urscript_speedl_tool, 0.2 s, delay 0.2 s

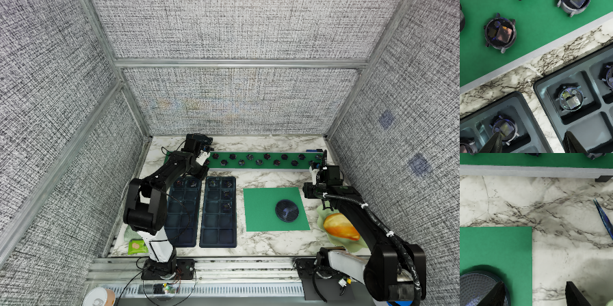R 370 770 430, 0 84 55, 100 0 1, 52. L -139 787 529, 17 92 36, 89 1 -45, 51. Camera 885, 0 77 64, 100 -1 0

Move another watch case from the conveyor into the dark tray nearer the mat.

speedl(in_tool([0.000, 0.000, 0.000, 0.00, 0.00, 0.00]), a=5) # right
rq_move(112) # right
speedl(in_tool([0.111, -0.265, 0.038, 0.15, 0.00, -0.36]), a=5) # left
rq_move(113) # left
